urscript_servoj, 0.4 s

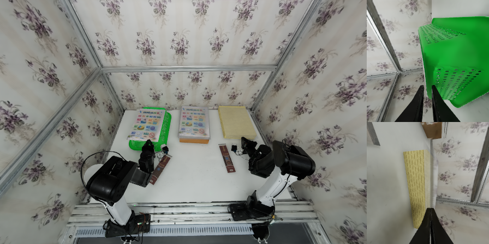R joints -27 112 21 76 -25 -95, 385 -404 63, 98 1 -20, 20 -4 98, 2. L joints -23 106 24 72 -27 88, 400 217 99, 98 9 -16, -16 5 -99, 14. Camera -40 43 786, 65 -6 -76, -10 -99 0
servoj([-0.4667, 1.9614, 0.3736, 1.3309, -0.4400, -1.6559]) # right
rq_move(248) # right
servoj([-0.3936, 1.8547, 0.4114, 1.2509, -0.4627, 1.5308]) # left
rq_move(217) # left

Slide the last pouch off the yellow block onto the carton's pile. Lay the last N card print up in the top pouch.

servoj([-0.4667, 1.9614, 0.3736, 1.3309, -0.4400, -1.6576]) # right
rq_move(255) # right
servoj([-0.3951, 1.8397, 0.4025, 1.2571, -0.4645, 1.5294]) # left
rq_move(255) # left
